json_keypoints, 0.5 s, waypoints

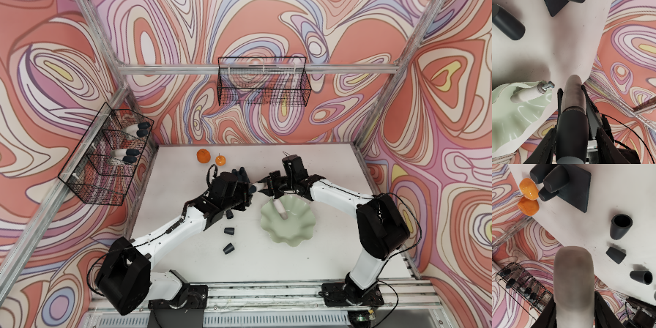R 371 7 152, 30 77 -56, -74 -19 -65, 33. L 324 49 194, 62 -57 -55, 68 4 73, 41. Camera -119 65 896, 63 0 -78, -1 -100 -1
{"right": {"points": [335.5, -86.1, 219.1, 390.4, 11.6, 168.8, 351.6, 1.7, 134.7]}, "left": {"points": [249.9, 116.5, 260.0, 344.9, 49.8, 216.7, 303.1, 47.3, 172.1]}}

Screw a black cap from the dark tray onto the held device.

{"right": {"points": [335.5, -86.1, 219.2, 378.4, 8.5, 158.3, 363.6, 4.8, 145.3]}, "left": {"points": [249.7, 116.5, 258.8, 339.7, 49.3, 210.5, 307.5, 47.4, 176.1]}}
